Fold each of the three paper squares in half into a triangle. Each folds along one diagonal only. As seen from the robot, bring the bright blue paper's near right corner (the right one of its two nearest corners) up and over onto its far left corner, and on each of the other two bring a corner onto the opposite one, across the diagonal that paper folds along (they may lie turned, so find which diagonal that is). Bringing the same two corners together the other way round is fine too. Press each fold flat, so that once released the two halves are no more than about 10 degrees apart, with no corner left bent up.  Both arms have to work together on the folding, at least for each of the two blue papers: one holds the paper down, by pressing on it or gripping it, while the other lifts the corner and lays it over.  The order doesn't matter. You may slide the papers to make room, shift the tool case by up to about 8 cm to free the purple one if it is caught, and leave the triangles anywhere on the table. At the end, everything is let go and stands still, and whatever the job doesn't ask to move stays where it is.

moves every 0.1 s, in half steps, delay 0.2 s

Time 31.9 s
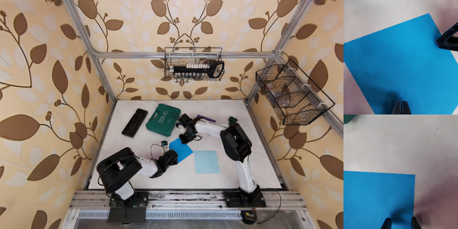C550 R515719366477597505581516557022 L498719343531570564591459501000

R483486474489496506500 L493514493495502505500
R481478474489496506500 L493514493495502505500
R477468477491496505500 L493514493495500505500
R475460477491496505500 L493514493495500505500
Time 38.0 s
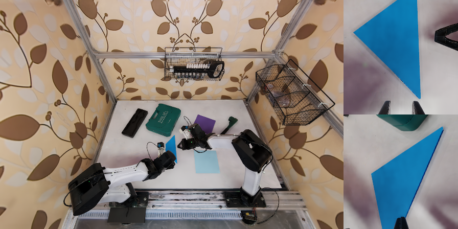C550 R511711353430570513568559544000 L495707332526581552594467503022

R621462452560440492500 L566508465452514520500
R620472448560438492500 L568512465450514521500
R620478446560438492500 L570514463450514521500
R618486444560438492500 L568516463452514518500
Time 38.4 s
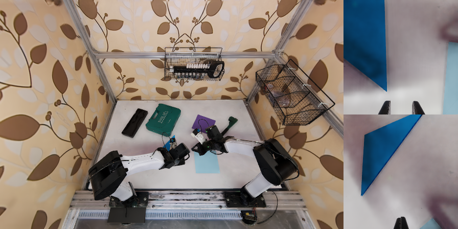C550 R532708346432572514558541571000 L509706331523591534597475503022

R618490444558438493500 L566520463452514518500
R602494450552444493500 L558522466456512518500
R589496454546450494500 L554522469460510517500
R566496461536460497500 L541522471468510514500
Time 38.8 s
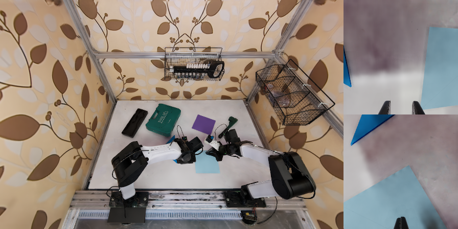C550 R556710339434573517541515590000 L524708330517598513598482501022

R550494469530468498500 L531520474471508512500
R527490478520478501500 L515516476479506509500
R514488484515486504500 L510514481483506508500
R502486488509492507500 L502510482487504506500
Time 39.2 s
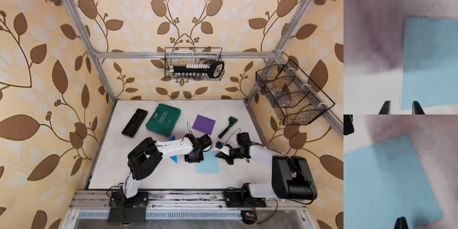C550 R565712337435574519531503595000 L530710330515599505599485500022

R497484490505494507500 L502508484489504506500
R493482493503496508500 L500508484491504505500
R493482493503498508500 L500508486491504505500
R493482495503498508500 L500508486490504503500
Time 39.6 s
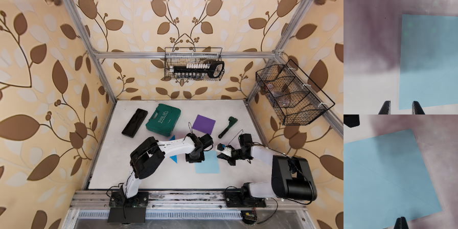C550 R566712336435574519528500596000 L530710329514599503599486501022

R493482495503498508500 L500510486490504503500
R495484495501498506500 L498508486492504503500
R498488496 L499504490494504503500
R498492498 L499500496
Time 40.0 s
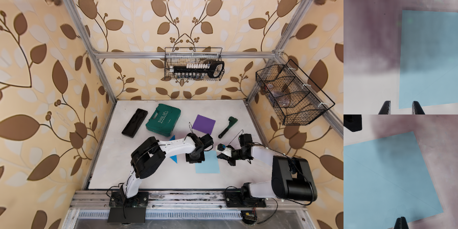C550 R565711335433572518527501596000 L530711328513599500599487500022

R500494502 L502500500
R501496506 L500500500
R501498506
R501498506
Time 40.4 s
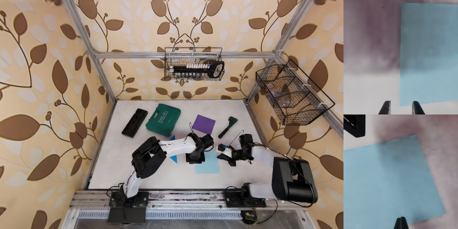C550 R565710334432571518527502596000 L531711327512599499599488499022

R501498508
R501498506
R501498506
hold
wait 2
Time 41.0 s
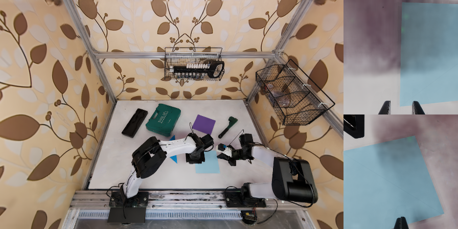C550 R565710335432571518527501596000 L531711327512599499599488499022

hold
R496520515506502499500 L508514503502502498500
R491538527512504498500 L517530504503504496500
R492548517506504499500 L514538502
R492552497498500500500 L508540501
R497544492 L500538498502500500500
R497540490 L498534498
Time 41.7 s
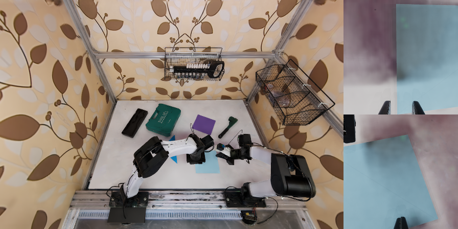C550 R565715338432570522528497596000 L532715327513599499599487498022

R496534484494500499500 L496530499500500502500
R495530480492500499500 L494524497
R495522480492500499500 L494518497
R497520480492500499500 L494512497
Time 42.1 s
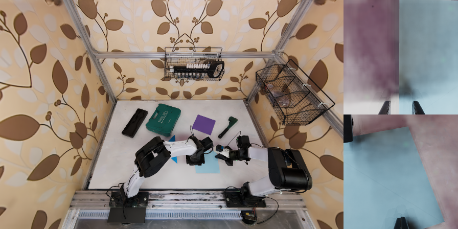C550 R564718338432570522528498596000 L532718327513599499599487498022

R497516480494500499500 L496510497
R497518480492500499500 L496510497
R497518480492500499500 L496510497
R497516480492500499500 L496510497
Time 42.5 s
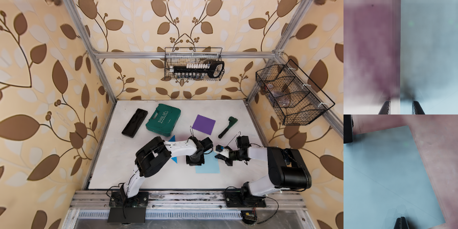C550 R564718338432570522528497596000 L532719327513599499599487498022

R497516480492500499500 L496508499
R498516482492500499500 L498504500
R497516480492500499500
R499516480492500497500
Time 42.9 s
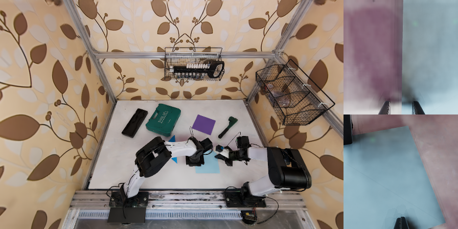C550 R564718338432570523528497596000 L531720327512599498599488497022

R500516482492500497500
R500514482490500497500 L524496501501500494500
R499514480490500497500 L549490502502500486500
R501514480490500497500 L553488503502502484500
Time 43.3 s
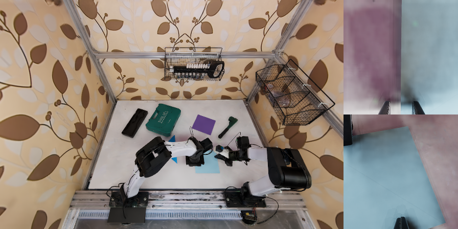C550 R564718338431569523529497596000 L532720327513599499599487497022

R501514480492500497500 L551486504500500484500
R499514480492500497500 L537486503498500486500
R499514480490500497500 L535486504498500486500
R501514480490500497500 L533482502498500488500
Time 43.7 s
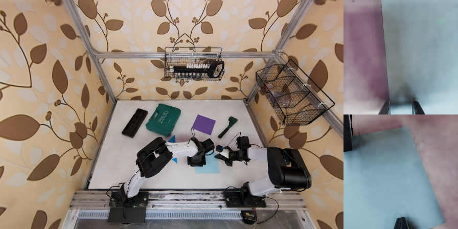C550 R564718339431569523529497596000 L534720327514599500599486496022

R502514482489500495500 L531476502498498488500
R501514480489498495500 L532468500498498488500
R501514480489498495500 L532458498498498488500
R501514480489500495500 L534450496498500488500
R502514482489500495500 L535446493498500488500
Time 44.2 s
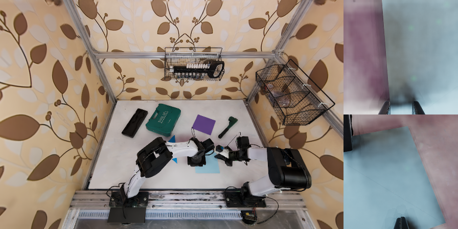C550 R564718338431569523529497596000 L534719326513599499599487497022

R502514482489500495500 L544442494500500484500
R502514482489500495500 L552440493502500482500
R502514482489500495500 L544438496501502474500
R502514482489500495500 L538434499502504467500
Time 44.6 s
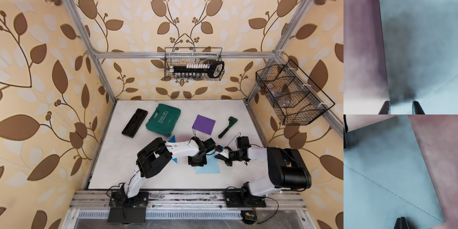C550 R564718338431569523529497596000 L534717325512599499599488497022

R502514482491500495500 L513432506502504455500
R502514482489500495500 L490428513501506445500
R502514482489500495500 L484434534502506439500
R502514482489500495500 L490442560504504435500
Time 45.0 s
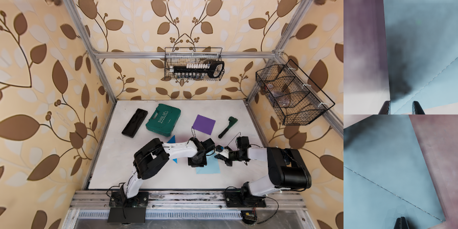C550 R564718338431569523529497596000 L531713323525597497597475496022

R502514482491500495500 L514456565505506433500
R502514482491500495500 L531466552506508435500
R502514482491500495500 L539472551508510436500
R502514482491500495500 L538472560508508438500
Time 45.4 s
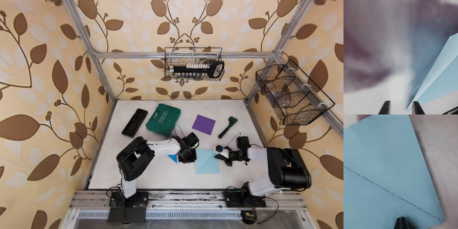C550 R564718338431569523529497596000 L526713331544590497590456500022

R502514482491500495500 L540478559507504445500
R502514482491500495500 L543490553506500453500
R502514482491500495500 L549500520502500467500
R502514482491498495500 L552498499499498476500
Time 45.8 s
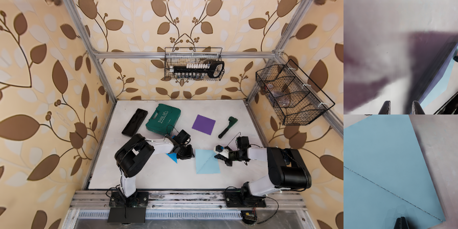C550 R564718338431569523529497596000 L529716339563578499578437500022

R502514482491498495500 L558476480498496484500
R502514482491500495500 L562462466497496490500
R502514482491500495500 L569452453499496494500
R502514482491498495500 L577438454503494492500
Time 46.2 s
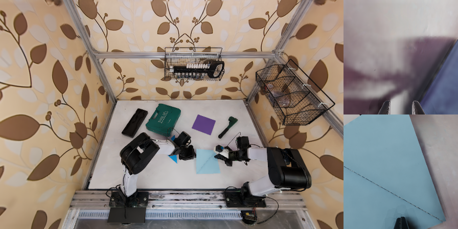C550 R564718338431569523529497596000 L534718335566575498575434502022

R502514482491498495500 L587434454505494489500
R502514482491498495500 L593434456506494487500
R499498464489490495500 L592440464506496485500
R497484448487482496500 L587454471506498485500
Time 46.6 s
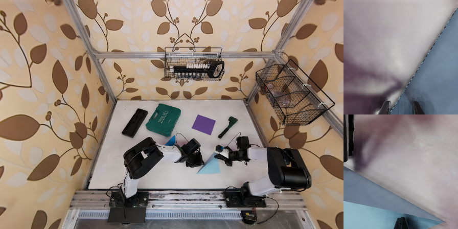C550 R564718338431569523529497596000 L545715324565576497576435501022

R523478447487484496500 L576474480504500483500
R551472459492490499500 L561496492502500486500
R573460487498498500500 L541510507502498488500
R577450502504500501500 L532514512503498490500
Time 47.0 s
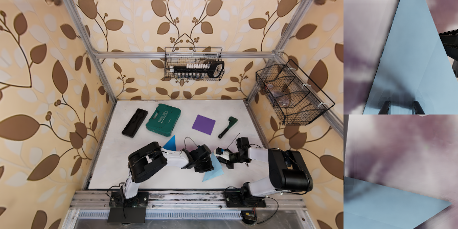C550 R566718331431572514524505597000 L555714317567574496574433498022

R558456511506500501500 L524512511503498492500
R542466513506502501500 L513522508499498496500
R521478507 L507520507
R511482507 L501520506
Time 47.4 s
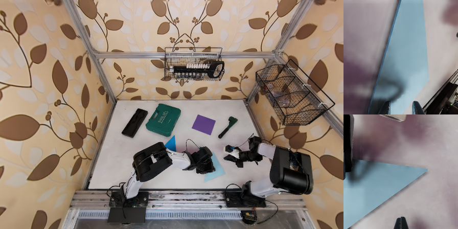C550 R577712334433572518528502596000 L557717317569572497572431498022

R507486507 L499520504
R507486507 L496520502
R507488509 L496520502497498504500
R507488511 L496520502497498504500
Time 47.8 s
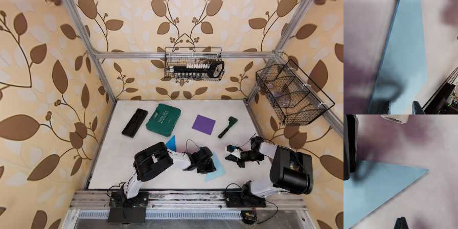C550 R578712333432571517528503596000 L558717318570571497571430498022

R507488509 L496520502497498506500
R503492506 L494520503497498506500
R500494502 L494520503497498506500
R498496500 L494522503497498506500
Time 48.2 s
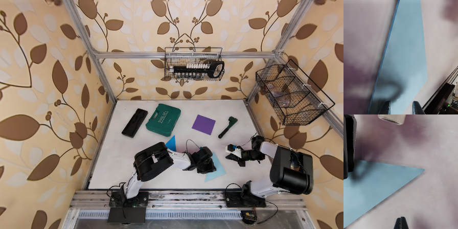C550 R579711334433571519528501596000 L558717318571571497571429498022

R498496502 L494520501497498506500
R498496502 L494520503497498506500
R498496502 L494520503497498506500
R498496502 L494520503497498506500
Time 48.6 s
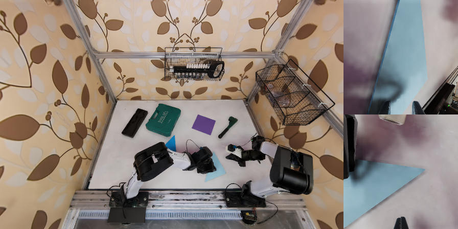C550 R579711334432571518528502596000 L558717318571571497571429498022

L494520503497498506500
L494520503497498506500
R500498502502500500540 L488508502497498508500
R500500502502500500540 L482496498495500511500
R500500502502500500531 L480468503497498508500
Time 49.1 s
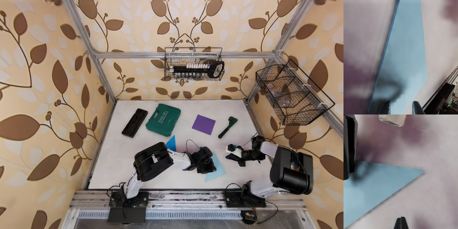C550 R578710334432571519528501596027 L558717318571571497571429498022

R500500502502500500507 L478442505499498504500
R503498522498514498500 L472444500505516507500
R504496544496528499500 L472448502515532506500
R503490572494544497500 L465454513523550505500
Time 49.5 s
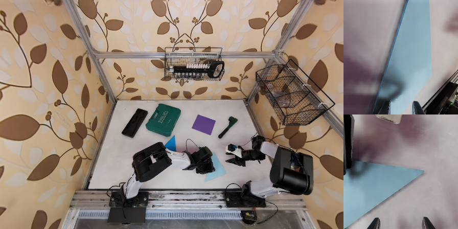C550 R579710335433571521531501595045 L554715317565576495575434496022

R500488593492554497500 L464452519529564504500
R499486603491558495500 L465442523531572502500
R504488608493562493500 L467436522532576500500
R506488610495564491500 L466438518532576500500
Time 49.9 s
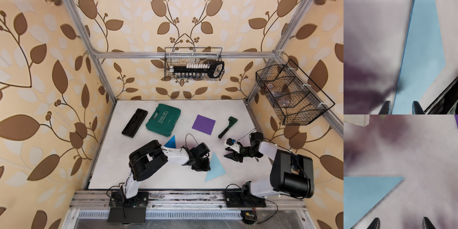C550 R577708344437572530547505588045 L548715320558581489577442474022

R508488612495564491500 L462444517533576502500
R511488614497566490500 L460450517533576504500
R513490617497566492500 L460454519531576504500
R512500611495566493500 L458462522531576504500
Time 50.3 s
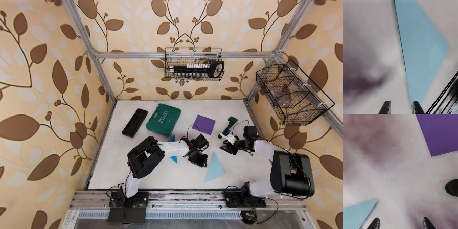C550 R575706358448575541568508573045 L542710324549585483565451441022

R512504609495566491500 L457472524529576506500
R510502610497566490500 L453484524530574510500
R510500610499566490500 L453488526532574512500
R512502609499566490500 L451486528532572512500
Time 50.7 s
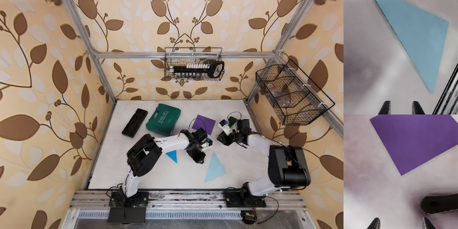C550 R574706373464580549587510549045 L536706328539590481537466414022

R512504607499566490500 L453484530532572510500
R511506603499566490500 L456486534534572510500
R511510599498566488500 L456488536534572512500
R510514593496564488500 L458490536534570512500
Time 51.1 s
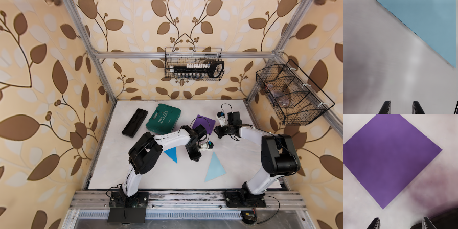C550 R573706386478582553596509527045 L531706332529594484511480403022

R510518590494564489500 L458492538534570512500
R511520585493564489500 L459492540534570510500
R512524581492564487500 L459492542534570510500
R510526579492564487500 L459492540532568510500
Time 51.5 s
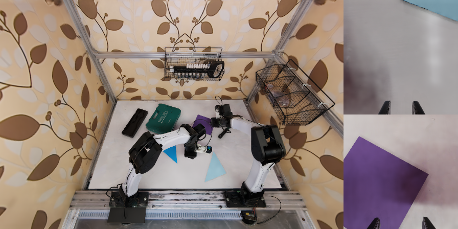C550 R571707401494585553600507501045 L525707336518598492478496403022

R510530575492562485500 L456492536532568512500
R509530569492556485500 L462488533529560508500
R508530561494550485500 L470482530529554504500
R508528545496540486500 L479474527524540499500
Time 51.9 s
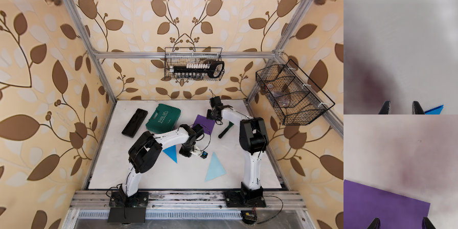C550 R569708416509586549597505475045 L518711340508600500448504415022

R509528535498532486500 L485470526520532495500
R507524523500522488500 L493468521513520494500
R505522522503516490500 L496470517509512493500
R506520515503512490500 L499470510507506493500
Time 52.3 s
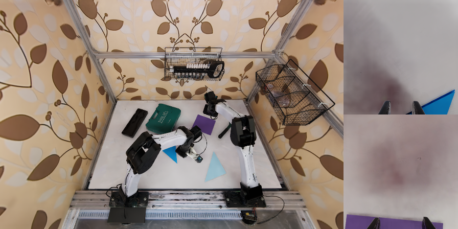C550 R569709423517587546592503460045 L515712343506600507432509427022

R506518513503508490500 L501468508505502491500
R506518511504506487500 L501468508503502492500
R505520509504506487500 L503466508503500492500
R505520509505506489500 L503466508503500492500
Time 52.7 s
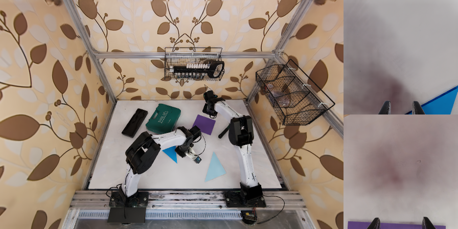C550 R569709424517588545591503459045 L514712343505600508431509428022

R505520509505506489500 L503470506503500492500
R503518510505504491500 L502480502
R503510510505504493500 L502492498
R503502510503502496500 L501502496
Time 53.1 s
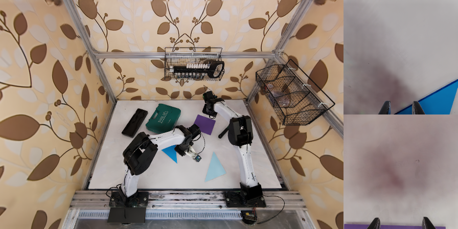C550 R569712424521587545590500457045 L514708345509599511431514429022

R503498506 L501504496
R502496504 L501504496
R500496502 L500504498
R500494502
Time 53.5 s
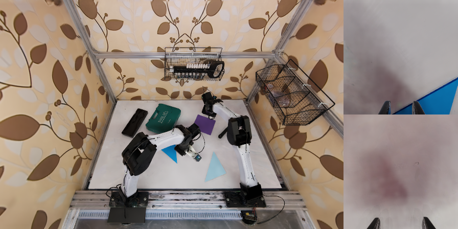C550 R570712425523586546590499457045 L515708344510599510431514429022

R500496502
hold
hold
hold
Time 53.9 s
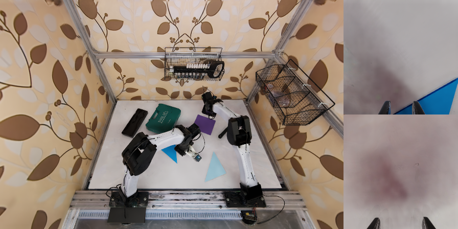C550 R570712425523586546590499457045 L515708344510599509431514429022

hold
R500518498496500502500
R500536498493500505500
R499550496491500505500
R497558494489500507500
R497550492491500505500
R497538494493500507500
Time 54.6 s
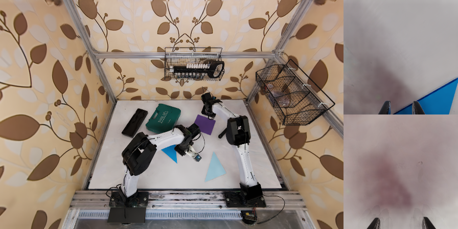C550 R569718425522588543590498457045 L515708344510599509431514429022

R495520493497500506500
R494522485495500505500
R488522467493502505500
R483522448489504506500
